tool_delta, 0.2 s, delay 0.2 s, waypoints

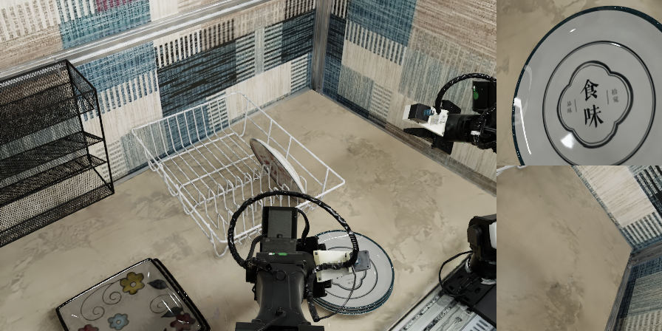R 361 680 909, -65 41 63, 25 -68 69, 22. L 148 772 595, 58 63 52, 12 56 -82, 28. Camera 910, 0 66 75, 100 -1 0

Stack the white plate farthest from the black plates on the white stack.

R501500500501500500501 L503466486508509452499
